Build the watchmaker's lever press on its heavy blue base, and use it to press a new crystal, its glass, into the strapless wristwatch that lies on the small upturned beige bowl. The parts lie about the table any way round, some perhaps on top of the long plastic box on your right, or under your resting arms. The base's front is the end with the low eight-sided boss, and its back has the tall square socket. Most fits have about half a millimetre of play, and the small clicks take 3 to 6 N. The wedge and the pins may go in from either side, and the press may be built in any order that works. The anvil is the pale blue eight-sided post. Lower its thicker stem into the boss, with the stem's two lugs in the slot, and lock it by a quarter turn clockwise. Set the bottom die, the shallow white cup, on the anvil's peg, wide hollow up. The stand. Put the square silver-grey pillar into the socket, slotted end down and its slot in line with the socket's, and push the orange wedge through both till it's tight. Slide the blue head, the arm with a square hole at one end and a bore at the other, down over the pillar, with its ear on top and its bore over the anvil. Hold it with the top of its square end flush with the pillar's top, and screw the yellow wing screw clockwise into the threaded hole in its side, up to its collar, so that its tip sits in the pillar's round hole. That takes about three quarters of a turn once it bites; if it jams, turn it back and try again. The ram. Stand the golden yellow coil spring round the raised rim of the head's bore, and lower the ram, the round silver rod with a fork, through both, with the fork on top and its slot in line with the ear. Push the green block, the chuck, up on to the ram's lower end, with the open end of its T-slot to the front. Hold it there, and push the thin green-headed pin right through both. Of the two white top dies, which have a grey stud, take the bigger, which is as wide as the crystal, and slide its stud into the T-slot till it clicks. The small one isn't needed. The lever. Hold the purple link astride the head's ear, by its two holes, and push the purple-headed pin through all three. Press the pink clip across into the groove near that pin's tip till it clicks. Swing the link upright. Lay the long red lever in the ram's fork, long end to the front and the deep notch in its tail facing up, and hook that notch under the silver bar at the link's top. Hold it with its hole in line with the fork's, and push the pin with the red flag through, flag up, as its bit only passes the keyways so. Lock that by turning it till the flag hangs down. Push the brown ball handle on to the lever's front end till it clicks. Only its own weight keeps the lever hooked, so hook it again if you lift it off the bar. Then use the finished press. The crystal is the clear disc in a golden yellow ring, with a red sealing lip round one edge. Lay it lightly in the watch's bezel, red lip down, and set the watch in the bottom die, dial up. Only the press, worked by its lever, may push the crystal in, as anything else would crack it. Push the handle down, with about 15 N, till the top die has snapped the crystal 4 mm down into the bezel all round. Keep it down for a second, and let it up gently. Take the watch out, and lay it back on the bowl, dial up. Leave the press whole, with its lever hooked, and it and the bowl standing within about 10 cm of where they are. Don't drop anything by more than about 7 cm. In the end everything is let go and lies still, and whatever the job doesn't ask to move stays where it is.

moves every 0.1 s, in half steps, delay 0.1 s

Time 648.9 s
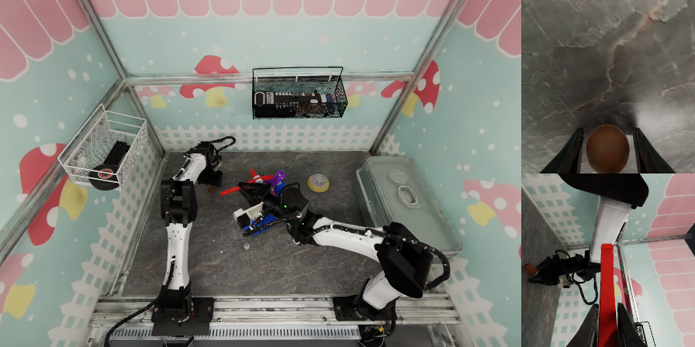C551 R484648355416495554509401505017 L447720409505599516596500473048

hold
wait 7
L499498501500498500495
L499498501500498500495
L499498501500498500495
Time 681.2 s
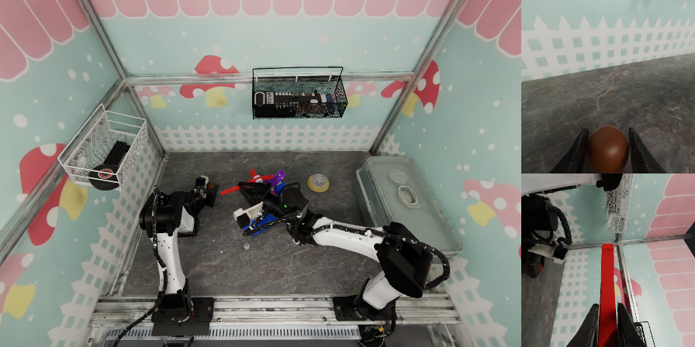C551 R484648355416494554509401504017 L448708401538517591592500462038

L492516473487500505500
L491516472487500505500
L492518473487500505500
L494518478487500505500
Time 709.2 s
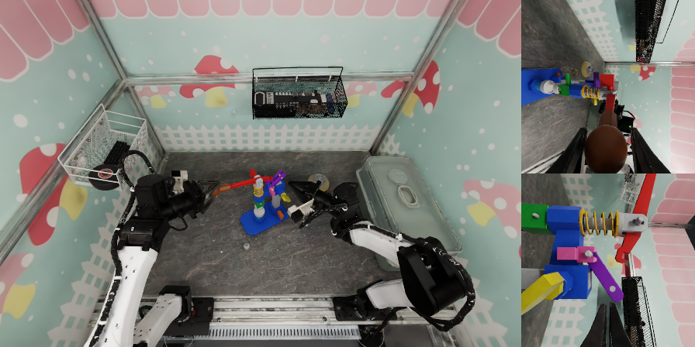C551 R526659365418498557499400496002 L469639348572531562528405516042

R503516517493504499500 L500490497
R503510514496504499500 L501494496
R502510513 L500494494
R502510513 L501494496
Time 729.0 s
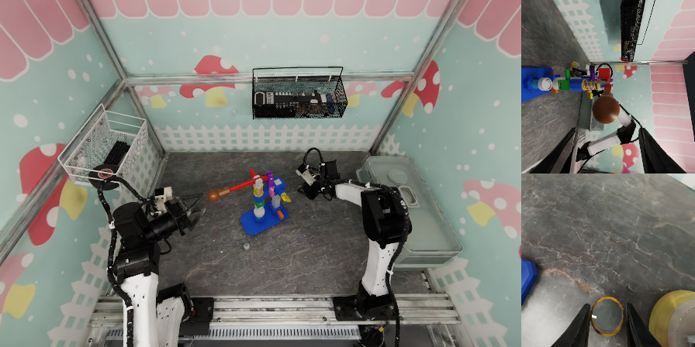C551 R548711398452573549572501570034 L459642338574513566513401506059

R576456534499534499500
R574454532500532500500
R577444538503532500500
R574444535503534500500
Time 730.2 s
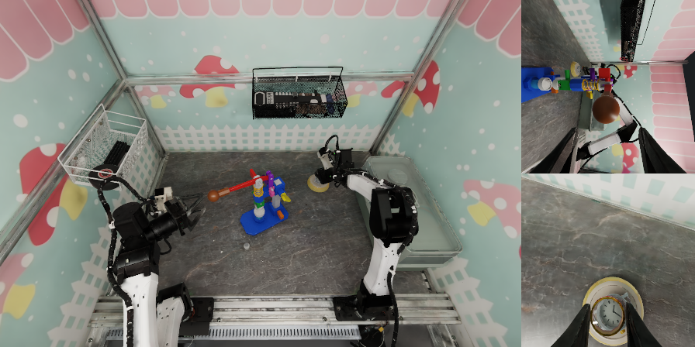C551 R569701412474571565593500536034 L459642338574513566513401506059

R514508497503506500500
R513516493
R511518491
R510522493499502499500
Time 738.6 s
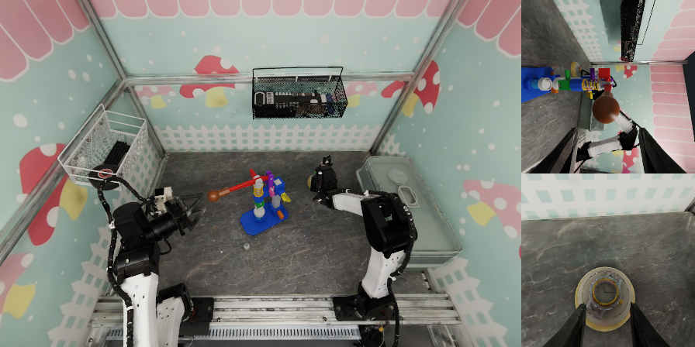C551 R571703404520556580598495479043 L459642338574513566513401506059

R512474508538562498500
R509470511540562496500
R505464513541556498500
R503464511537550499500
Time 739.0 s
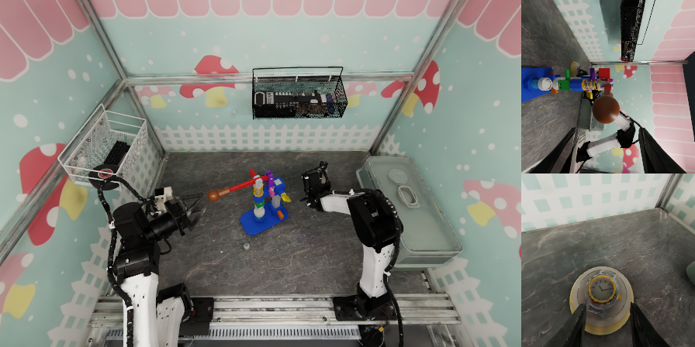C551 R570706404539549578591494459043 L459642338574513566513401506059

R506470506531540499500
R504476504525530499500
R500480503521522498500
R494482506517518497500
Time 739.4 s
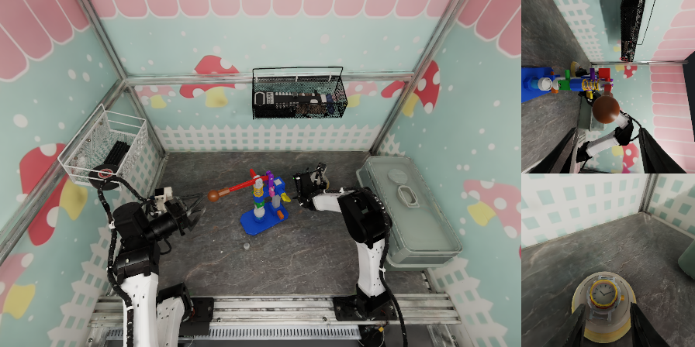C551 R569705405552541575583498444043 L459642338574513566513401506059

R489480509516514498500
R492476509516512498500
R497476506514512500500
R500474506513510498500
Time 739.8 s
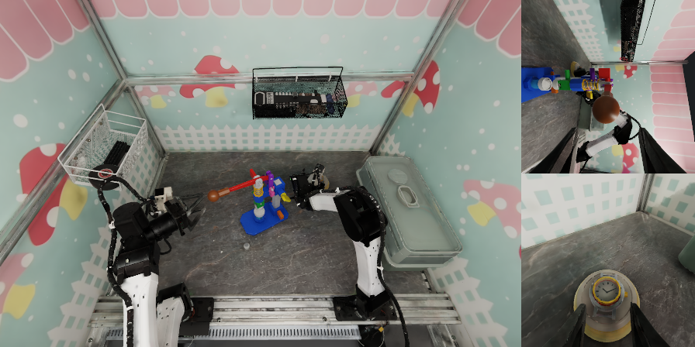C551 R568707405555540574581499441043 L459642338574513566513401506059

R500474506513510498500
R500474506513508498500
R500474506513508498500
R500478506511506497500
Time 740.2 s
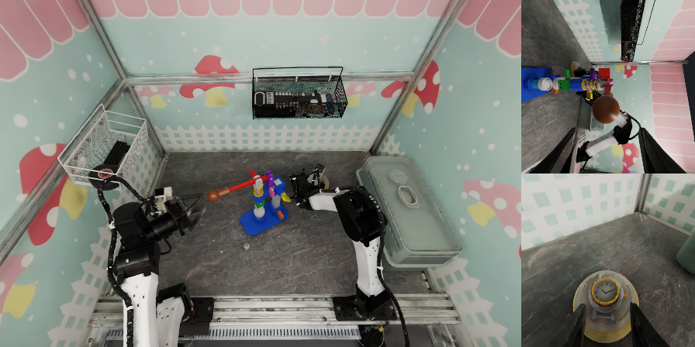C551 R568706405556539573579500439043 L459642338574513566513401506059

R497482506510504498500
R499490504506504500500
R500494503
hold
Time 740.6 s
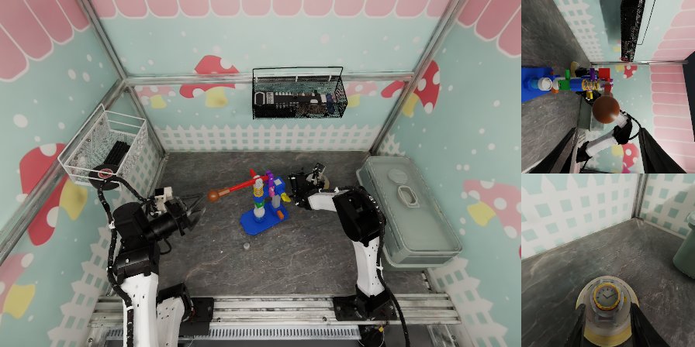C551 R568704406558535573578501437043 L459642338574513566513401506059

hold
hold
R501504499
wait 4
R499516499500502500500
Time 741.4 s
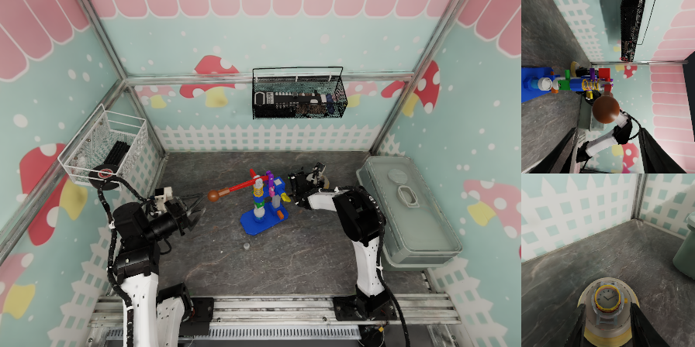C551 R568703406559535573578502437043 L459642338574513566513401506059

R499524499501506501500
R500526500501506501500
R496522502501506501500
R496512502
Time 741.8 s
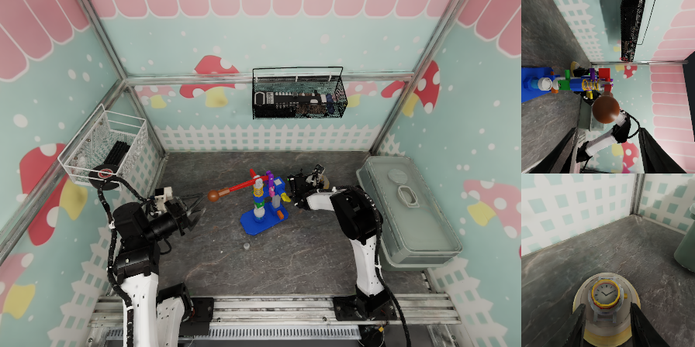C551 R568707406560536572576502435043 L459642338574513566513401506059

R494510503503504500500
R497510503
R499512504
R499512504
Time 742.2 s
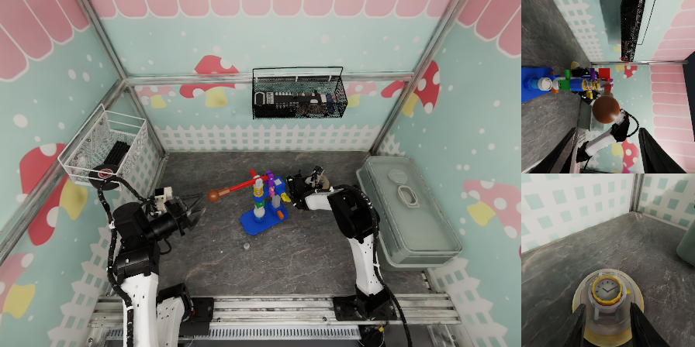C551 R568710406560536571576502435043 L459642338574513566513401506059

R500510503
R500504503
R499498504
R499494504
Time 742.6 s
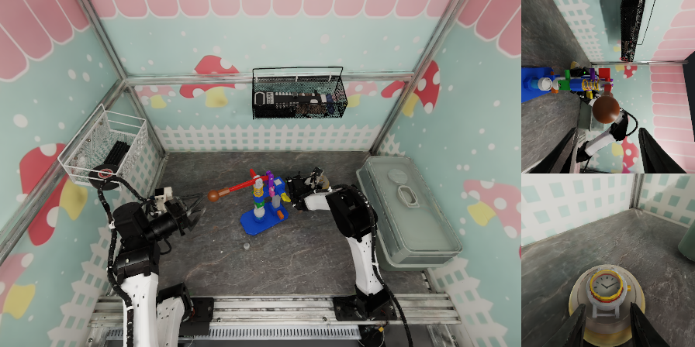C551 R568712406561537571576501435043 L459642338574513566513401506059

R499494504
R499494504
R500496503
R500496503
R499496501
hold
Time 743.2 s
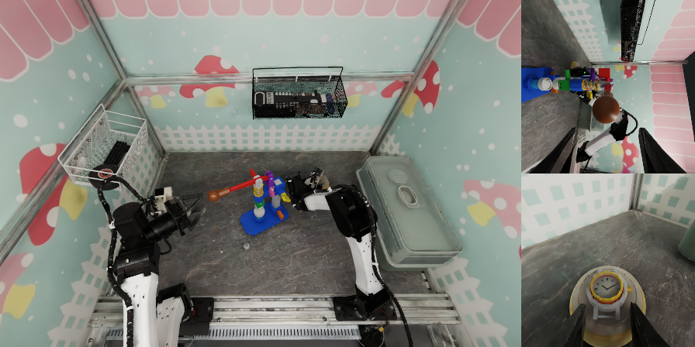C551 R568712406561536571575502434043 L459642338574513566513401506059

hold
hold
hold
R500500500499500499476
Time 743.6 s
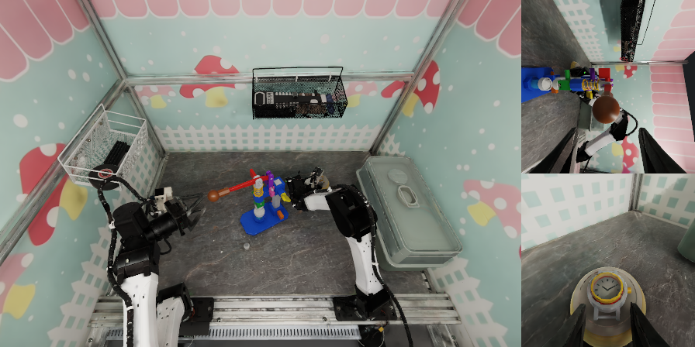C551 R568711406561535571575503434043 L459642338574513566513401506059

R500500500499500499476
R500500500499500499486
R500502500499500499494
R500502500499500499494
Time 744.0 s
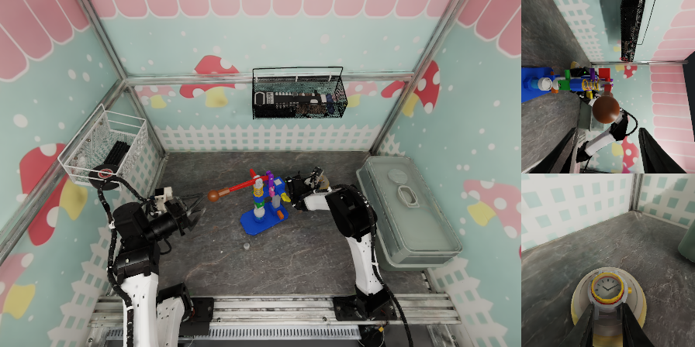C551 R568711406561535571575503434026 L459642338574513566513401506059

R500502500497500500494
R501502499497500500504
hold
hold
hold
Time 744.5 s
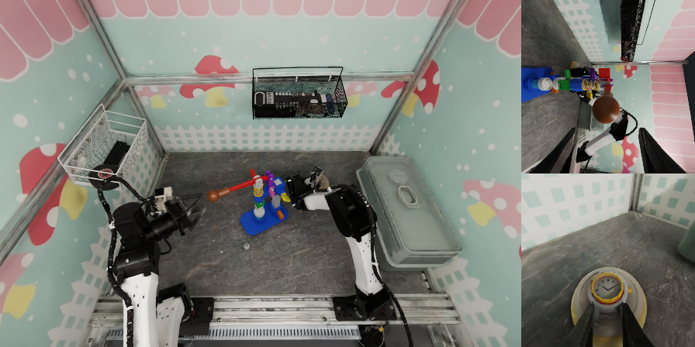C551 R568711407561535571575502434026 L459642338574513566513401506059

R501496499
R500492497496500499500
R499478499499498499500
R497464500
R494446503500490500500
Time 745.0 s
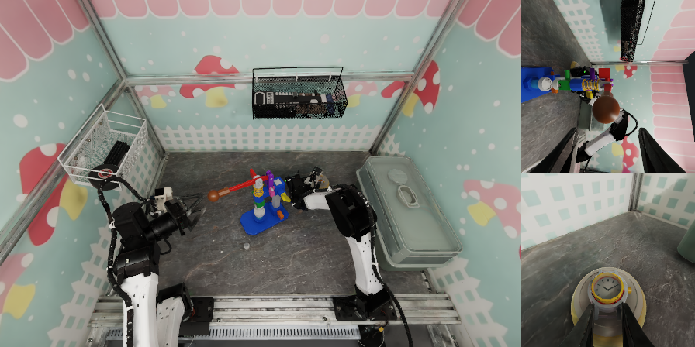C551 R568711407562535570575501434026 L459642338574513566513401506059

R492430503501482501500
R488410489504472501500
R487400473507466504500
R482402452507462504500
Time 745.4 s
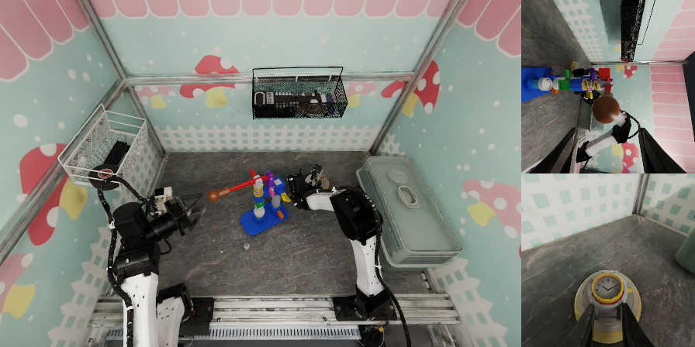C551 R567707406558537572578498438026 L459642338574513566513401506059

R476406441507462504500
R470418433507464504500
R462428430507464504500
R462438436507468504500
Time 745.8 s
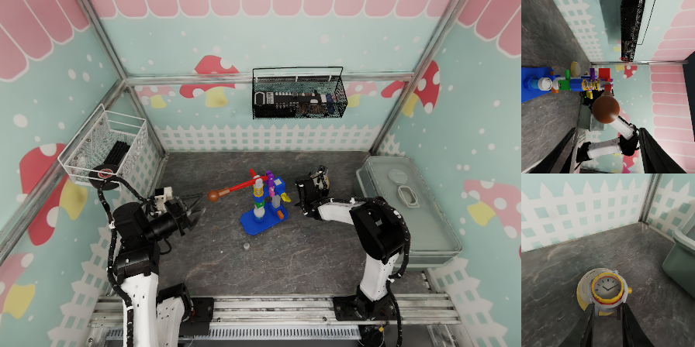C551 R566695393545538581588498452026 L459642338574513566513401506059

R462446433507472504500
R460450432507474504500
R460458429504474504500
R457466426504476504500
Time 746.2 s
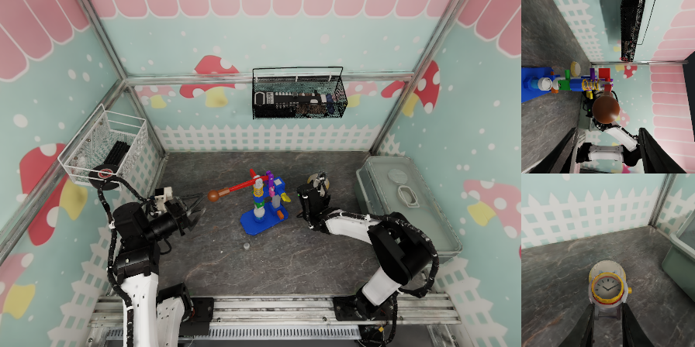C551 R560688382534537587593499464026 L459642338574513566513401506059

R454472426503476503500
R456478427503478503500
R456482427503480503500
R457484429504482504500
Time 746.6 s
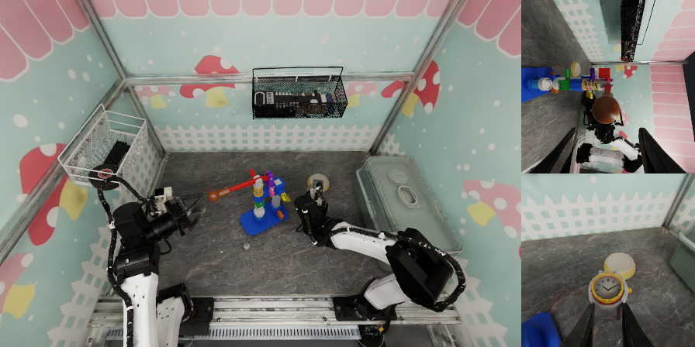C551 R551685371521537590597499478026 L459642338574513566513401506059

R459488433506486506500
R457492435506486506500
R456494436506486506500
R456496439506486506500
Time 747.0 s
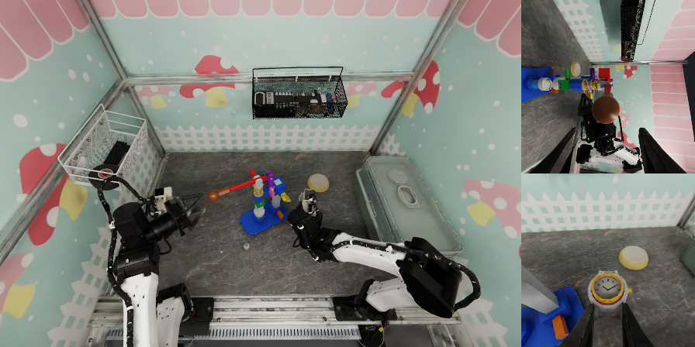C551 R541685360510537592599499489026 L459642338574513566513401506059

R453498442507486507500
R451500445506486508500
R455500452506488508500
R451506456504486507500
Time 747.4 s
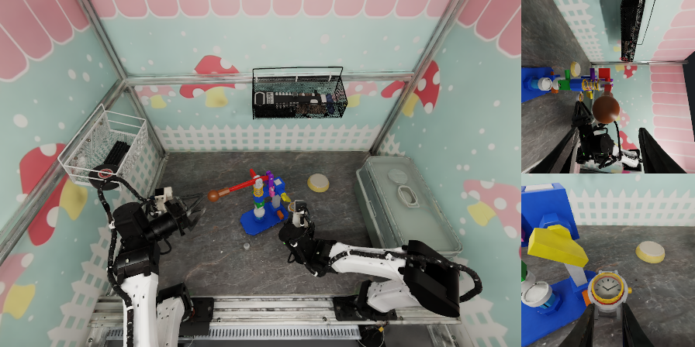C551 R532686351500536593600500500026 L459642338574513566513401506059

R447512457504484507500
R437514456504480507500
R454504470506486508500
R451506476504484510500
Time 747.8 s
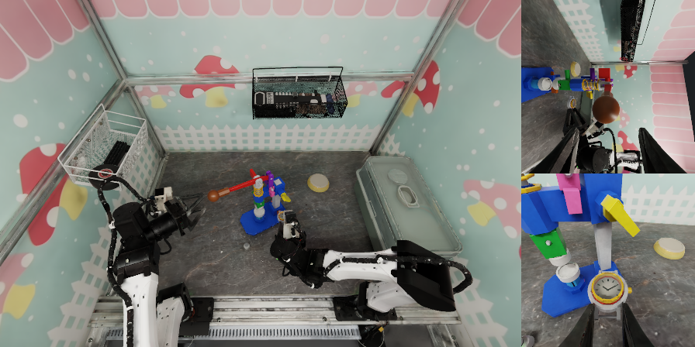C551 R521689342488536592599500513025 L459642338574513566513401506059

R444508477504480510500
R434512476506474508500
R441508477504476507500
R450506491503472506500
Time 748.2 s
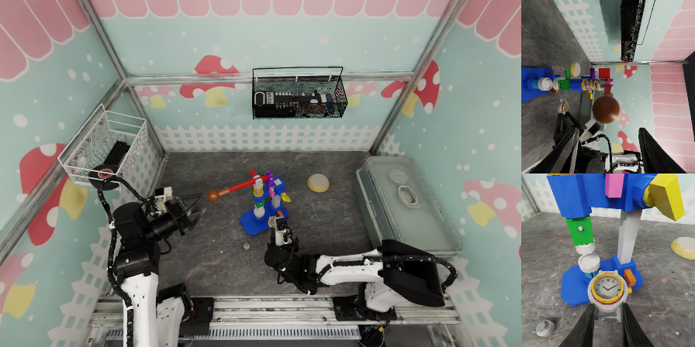C551 R513692338480535591598501521025 L459642338574513566513401506059

R455504501503470506500
R465502502503474506500
R475502512502482504500
R484496520500488506500
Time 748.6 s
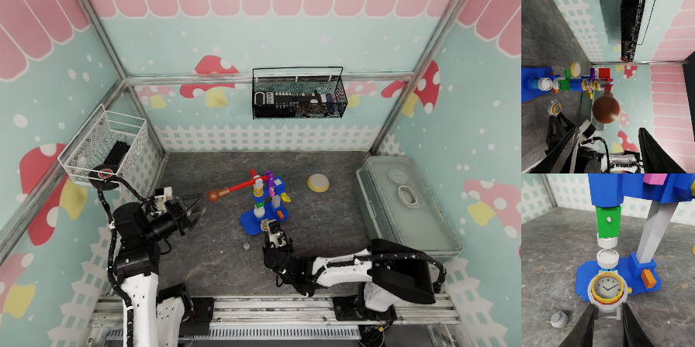C551 R507694337470535588595500532025 L459642338574513566513401506059

R489496526500492506500
R491492519502494507500
R486490514503494508500
R485488516503496508500
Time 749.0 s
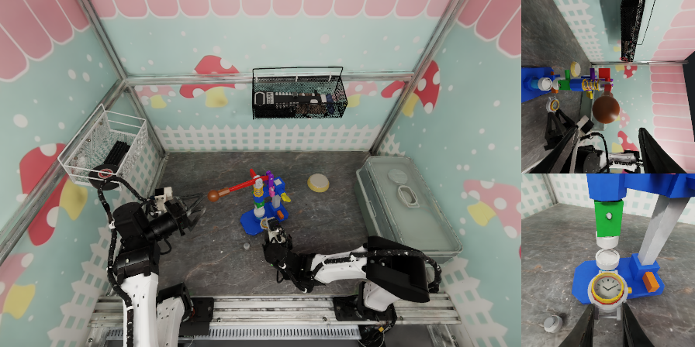C551 R507696340469537588594499534025 L459642338574513566513401506059

R488488522503498508500
R488486524503500508500
R485480522503498511500
R485478516503496511500
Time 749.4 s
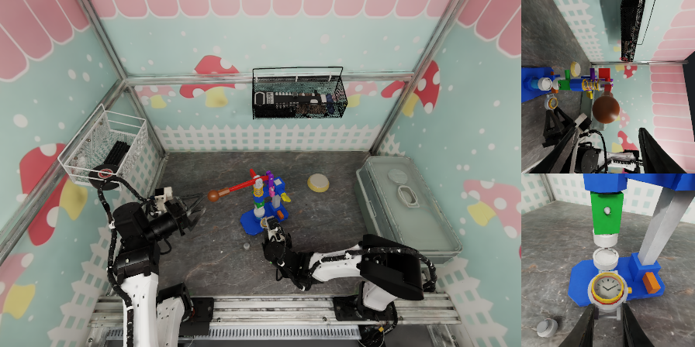C551 R507698342470538588594497533025 L459642338574513566513401506059

R488476510503496511500
R487478507503496511500
R487478507503496511500
R487478507503496511500
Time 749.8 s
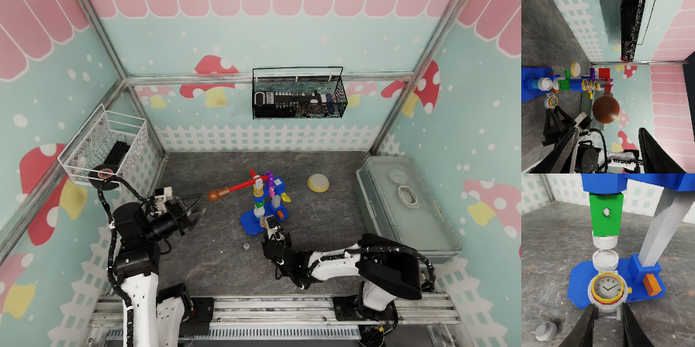C551 R507698343470538588594498533025 L459642338574513566513401506059

R489480506504498510500
R492482503504498507500
R493486502
R497492500
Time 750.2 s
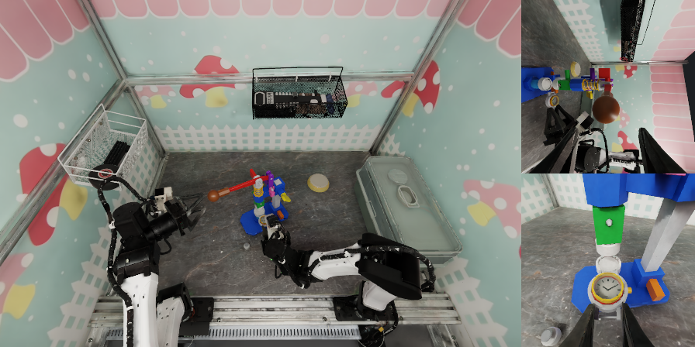C551 R506696343467535588594501534025 L459642338574513566513401506059

R500496500
hold
hold
hold
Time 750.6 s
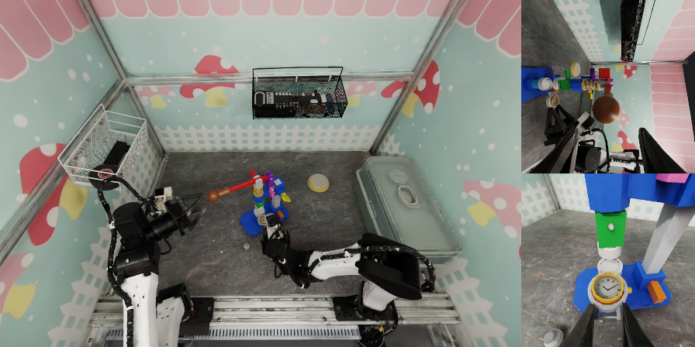C551 R505695343467534588594502535025 L459642338574513566513401506059

R497500506
R495502511500498500500
R493502519
R493508521
R491512521
R489516520
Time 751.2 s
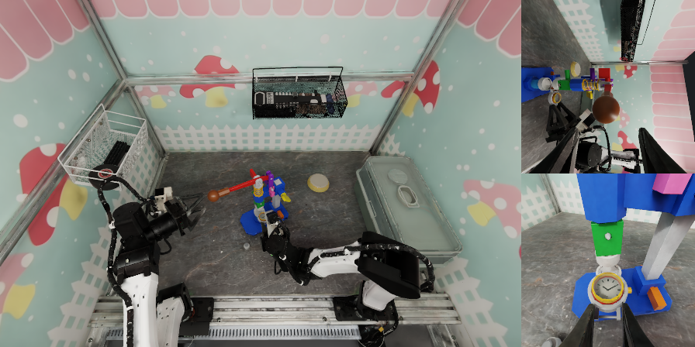C551 R505694346466533588594503535025 L459642338574513566513401506059

R488514519
R488512519
R489510520
R489512520
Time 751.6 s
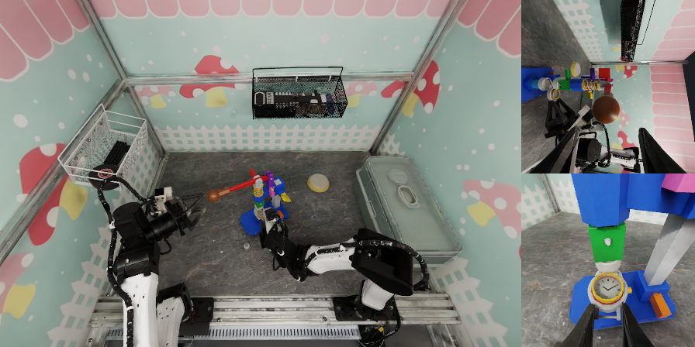C551 R504695349466534588594502535025 L459642338574513566513401506059

R489508523
R486502526
R487496529
R484494529
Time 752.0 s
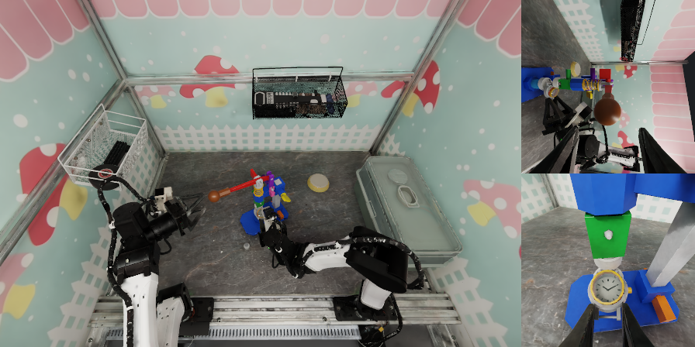C551 R503698351466536587593501536025 L459642338574513566513401506059

R486494526
R487494529
R488494530
R491494530
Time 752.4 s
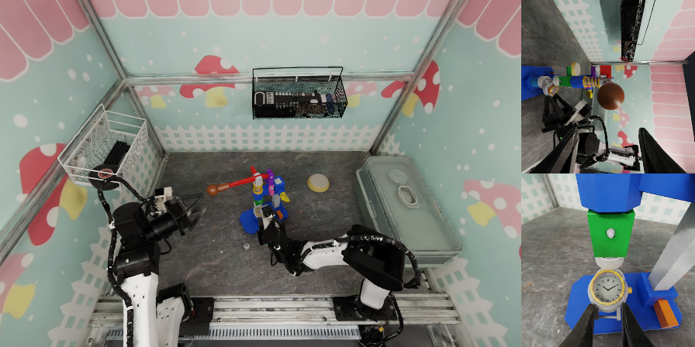C551 R502697353466536587593501536025 L459642338574513566513401506059

R492494526
R496494521
R496494518503504503500
R496494518503504503500
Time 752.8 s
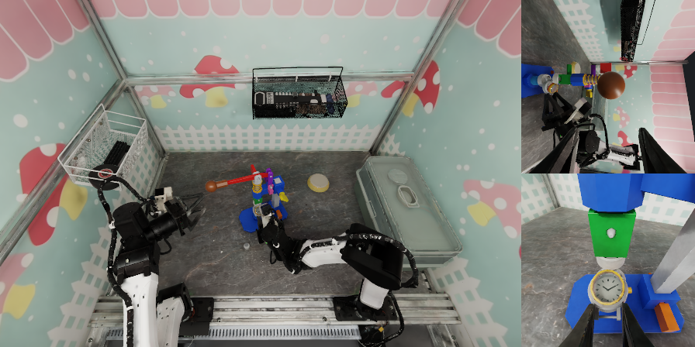C551 R501697354465536586593501537025 L459642338574513566513401506059

R496494518503504503500
R498494517502504504500
R502494513
R503494508
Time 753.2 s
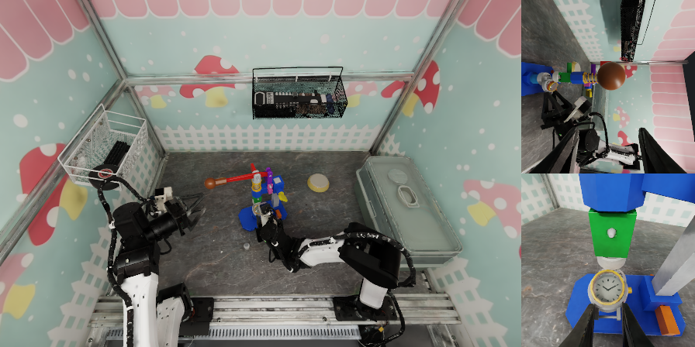C551 R500697355465536587593501537025 L459642338574513566513401506059

R503494508
R503494508
R503494506
R504496504
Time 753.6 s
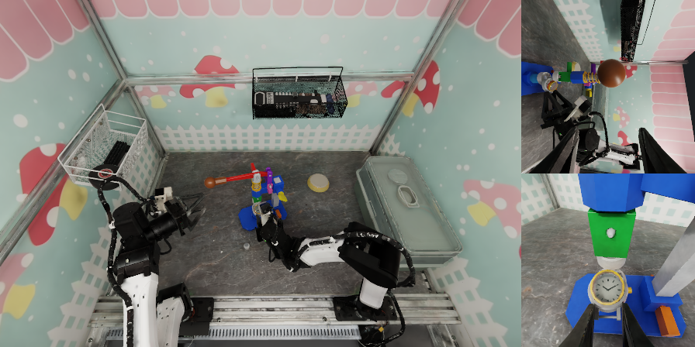C551 R500697356465536587593501537025 L459642338574513566513401506059

R504494504
R504494504
R503496503
R503496503
R503496503
R503496503
R503496503
R503496503
R503496503
R503496503
R503496500
R503496497
R504498496
R504498493
R504498490500500500500
R505498489
R505498486
R505498483
R505498483
R505498480
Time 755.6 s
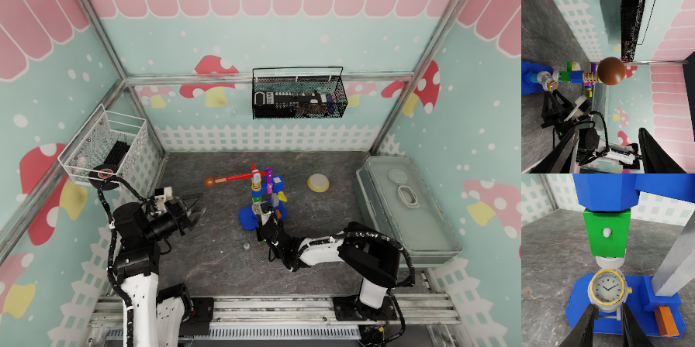C551 R501698356466536587593502536025 L459642338574513566513401506059

R505498477
R507498476
R507498476
R506498473
